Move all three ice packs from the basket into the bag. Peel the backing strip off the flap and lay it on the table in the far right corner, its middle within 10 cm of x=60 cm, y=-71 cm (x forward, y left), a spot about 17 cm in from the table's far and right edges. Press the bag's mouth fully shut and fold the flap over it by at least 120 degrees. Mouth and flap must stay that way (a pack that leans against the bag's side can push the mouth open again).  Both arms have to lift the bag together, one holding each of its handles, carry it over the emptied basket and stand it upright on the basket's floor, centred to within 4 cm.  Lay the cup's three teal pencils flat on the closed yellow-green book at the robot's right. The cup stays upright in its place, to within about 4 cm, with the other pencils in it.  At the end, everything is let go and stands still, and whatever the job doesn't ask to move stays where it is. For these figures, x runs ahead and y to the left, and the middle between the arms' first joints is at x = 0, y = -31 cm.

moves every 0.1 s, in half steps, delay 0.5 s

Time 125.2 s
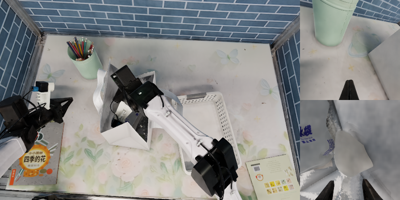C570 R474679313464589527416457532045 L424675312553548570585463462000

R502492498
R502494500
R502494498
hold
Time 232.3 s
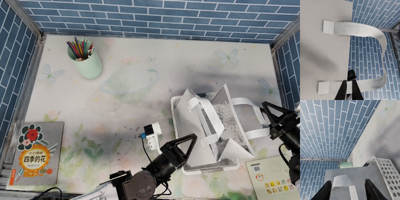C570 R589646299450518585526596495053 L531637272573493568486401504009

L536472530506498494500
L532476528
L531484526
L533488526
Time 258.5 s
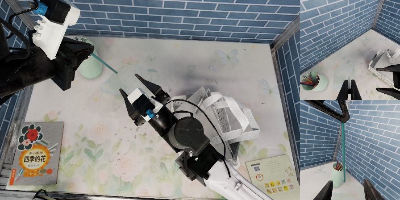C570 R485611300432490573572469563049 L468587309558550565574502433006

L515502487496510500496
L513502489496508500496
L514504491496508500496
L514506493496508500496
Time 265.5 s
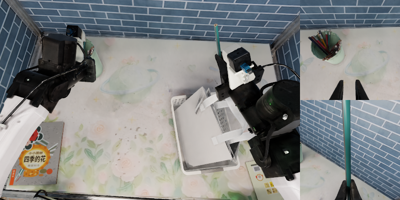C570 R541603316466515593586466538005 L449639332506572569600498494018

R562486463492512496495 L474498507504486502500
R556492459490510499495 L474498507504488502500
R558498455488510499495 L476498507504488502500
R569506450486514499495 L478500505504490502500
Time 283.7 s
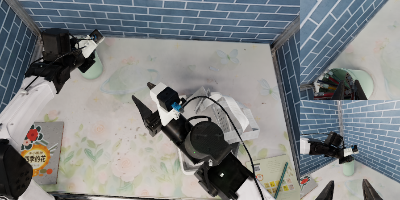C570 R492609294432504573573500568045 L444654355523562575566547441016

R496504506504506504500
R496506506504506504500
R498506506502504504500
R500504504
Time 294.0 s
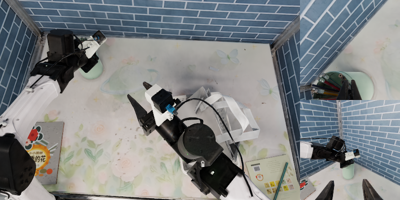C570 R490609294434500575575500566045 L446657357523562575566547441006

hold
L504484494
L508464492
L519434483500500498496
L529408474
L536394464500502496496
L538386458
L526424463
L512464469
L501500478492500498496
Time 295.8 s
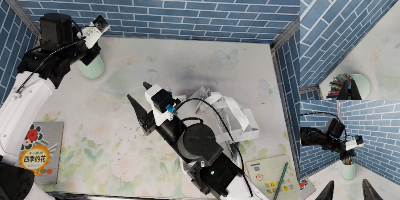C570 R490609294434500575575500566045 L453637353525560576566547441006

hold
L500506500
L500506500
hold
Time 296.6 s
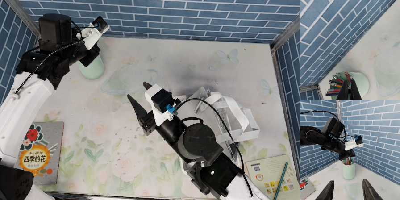C570 R490609294434500575575500566045 L453637351525561575566546441006

L509442483
L511426479
L515406475
L514406469
L512420469
L512426465496496500496
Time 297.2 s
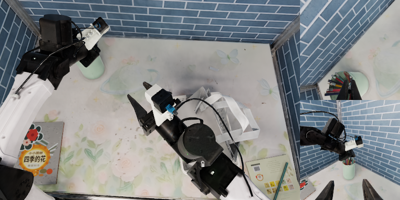C570 R490609294434500575575500566045 L453637351525562574566545440006

L512434459494496498496
L512446463492496498496
R500502504504500496500 L514460453488500493496
R498502508506502494500 L515472443483502487496
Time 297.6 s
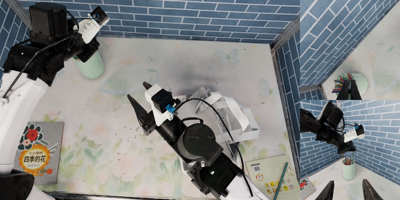C570 R490609294434500575575500566045 L456623348527559576565546440006

R497504512510502491500 L517480437479504481496
R495502514511502489500 L524466425481506475496
R495500514513502489500 L528446416486508469496
R495496512513502489500 L529440412488510469496
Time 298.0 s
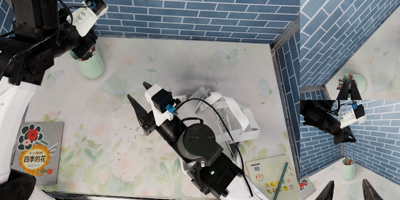C570 R490609294434500575575500566045 L459608342530557577566546441006

R495494510515500489500 L529440414488510467496
R495494510515500489500 L532448416486512467496
R495496512515500489500 L532458424486512467496
R496494508512500493500 L523472447489508477496
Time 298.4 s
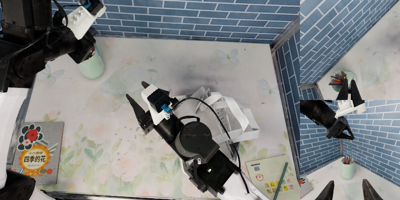C570 R489611296433501575575495566045 L462605334536561571569534436006

R496494508512500493500 L522478453489508481496
R496492506512500493500 L520486461487506483496
R496492506512500493500 L520488463487506483496
R498494506510500495500 L518484463491506484496
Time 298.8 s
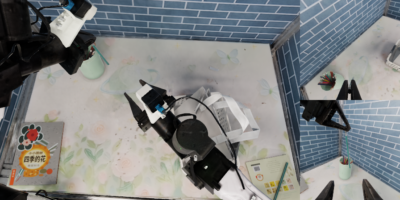C570 R487612297433501575574488566045 L465595321549556567570520432006

R498496506508500496500 L514482467493506486496
R498496506508500498500 L513488473493506490496
R498496506506500498500 L511494481494504492496
R500494504506500498500 L511498483494504492496
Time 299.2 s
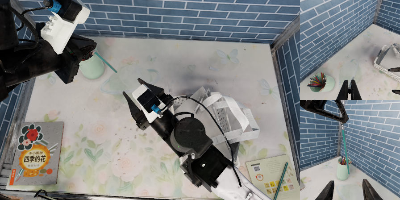C570 R486612298433500575573482566045 L468590313557553563570510429006

R500494504 L509496487496502494496
R496496508510500493500 L507498490
R493498512513500489500 L506500496
R495500510512500491500 L506504500
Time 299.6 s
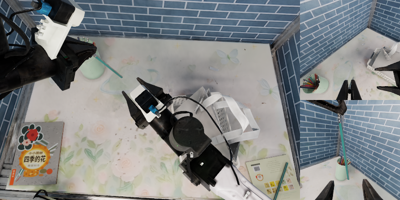C570 R486612298433500575573479565045 L469587308561550561569504427006

R498500506508500494500 L504506504
R502496504506500498500 L504506504
R502496502 L504506504
R502496502 L504506504
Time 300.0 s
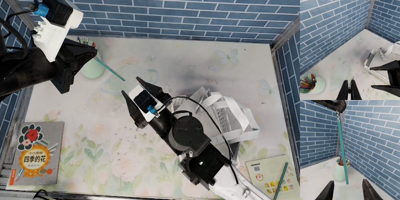C570 R485612299433499575573477565045 L470586306563549560568501427006

R502498502 L502506504
L502506504
L500506504
L500506504
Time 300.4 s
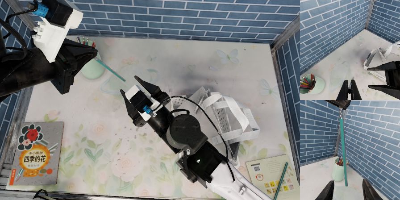C570 R484612300433499575572472564045 L470585306563549560568501427006

L500506504
L500504504
R500504500 L500504504
R500504502 L500504504
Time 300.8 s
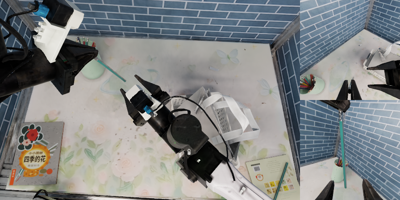C570 R485612300433498575572472563045 L471585306564549559568501427006

R500504502
hold
L498496498
hold
L500496498
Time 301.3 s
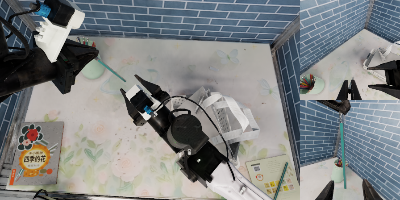C570 R485612300433498574572471564045 L471586306564550559568500427006

L500496498
L500496498
L500496500
L500496500
L500496500
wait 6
R477504511
R451506525498498500500
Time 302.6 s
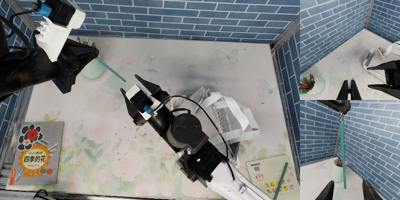C570 R485612300433498574572471564045 L471586306564550559568500427006

R438504535498500502493
R442494537500500502493
R458484530502500504485
R471478528502502506489
R485480517502502504494
R494486508
R498488502
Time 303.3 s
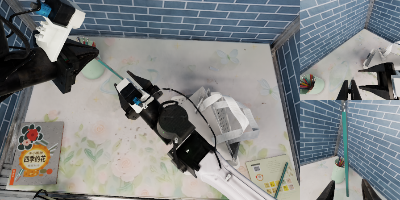C570 R478616305433501574571471565040 L471586306564550559568500427006

R498490500
R498490500500502502472
R500490500500502502472
R500492502500502502491
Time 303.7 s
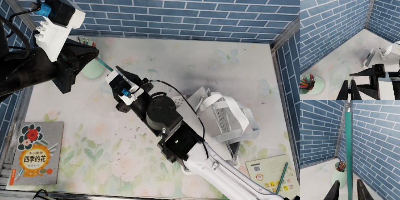C570 R473615309432499574571471565028 L471586306564550559568500427006

R498492500500502502495
R498494500500500502495
R500494500500500502495
R500496498
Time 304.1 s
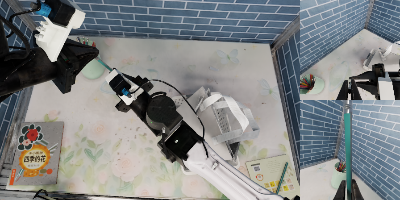C570 R473614310433499574571471564007 L471586306564550559568500427006

R500496498
R500496498 L500502500498502500522
R500496498 L500502500498502500522
L500502500498502500516
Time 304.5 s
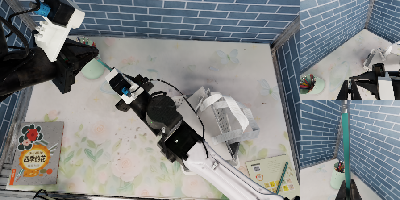C570 R473614310433499574571471564005 L471586306563550559568500427006

L500502496
R500504500 L500500494
R500504500 L500498496
R500504500 L498498496
R500504500 L498496496
R500504500 L478488493500494500500
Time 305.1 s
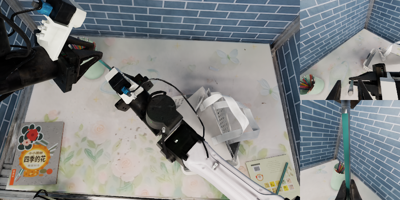C570 R473613310433498574572472564005 L471586307564550558568500426026

R500504500 L457478488498486502500
R523500485498502498495 L450506505496476502500
R544496470 L451544525492470504500
R560492457498504496495 L460576538486466505500
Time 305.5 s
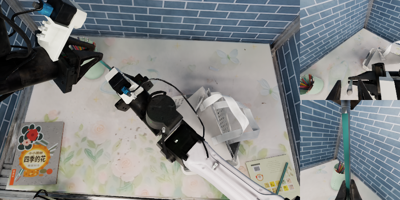C570 R473613310433498574572472564005 L471587307564551558567499426026

R578462460500506496495 L461566550492462504500
R586442467502508494495 L459548552500460502500
R593446473499510490495 L457540550504460502500
R575476484497508488495 L464518538508468500500
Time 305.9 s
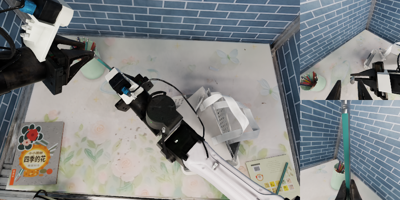C570 R474614309433499574572472564005 L467585305561551560571499429026

R571492484495508484495 L464518540508468500495
R571502484493508482495 L462524542506466500495
R583496482493510480495 L458540544504462500500
R569490480495508486495 L464528536504468500500
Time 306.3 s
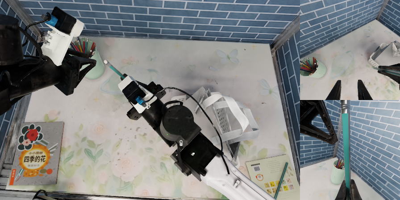C570 R483608303435499576573472562005 L463601310550561562580495440026

R571484478497508488495 L462528538504466500500
R573488478495508486495 L460528540506464500500
R587486479495510484495 L456546544502460502500
R569488478497508488495 L462536536502466502500
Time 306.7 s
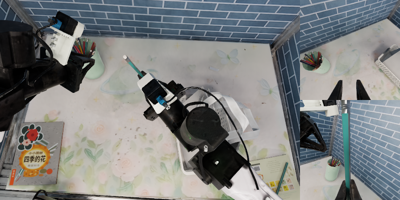C570 R494603302439502579575470559005 L460608315542563566586495450022

R567482472497506490495 L462534540502466502500
R571482472497508488495 L462544546502464502500
R583480472495510488495 L459566550496462502500
R567480474497508490495 L464562544496468502500
